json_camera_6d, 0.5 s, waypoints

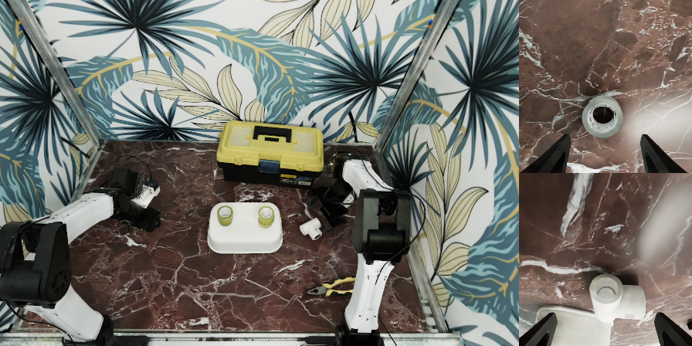R 189 144 949, -31 68 67, 47 72 -51, 89. L -352 150 936, 9 36 93, 94 28 -20, 69. Camera 883, 3 -62 -78
{"right": {"position": [0.189, 0.144, 0.949], "rotation": [0.824, -0.154, 0.545, 0.472, 0.719, -0.510], "gripper": 0.089}, "left": {"position": [-0.352, 0.150, 0.936], "rotation": [0.329, -0.892, 0.311, 0.940, 0.279, -0.196], "gripper": 0.069}}

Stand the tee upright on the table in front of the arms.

{"right": {"position": [0.187, 0.152, 0.941], "rotation": [0.825, -0.112, 0.554, 0.463, 0.696, -0.548], "gripper": 0.090}, "left": {"position": [-0.352, 0.151, 0.936], "rotation": [0.326, -0.892, 0.312, 0.941, 0.275, -0.197], "gripper": 0.070}}
